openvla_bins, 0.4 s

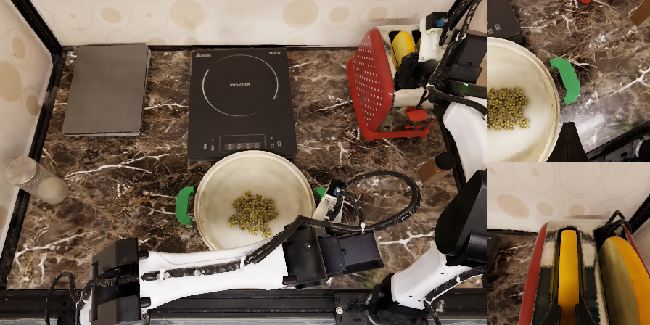R 382 -238 795, -3 -55 84, 100 -5 1, 11. L 159 131 699, 29 -14 95, 92 33 -23, 0. Camera 847, -1 -40 -92

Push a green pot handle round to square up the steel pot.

129 128 128 128 128 128 115 128 128 127 128 129 128 0
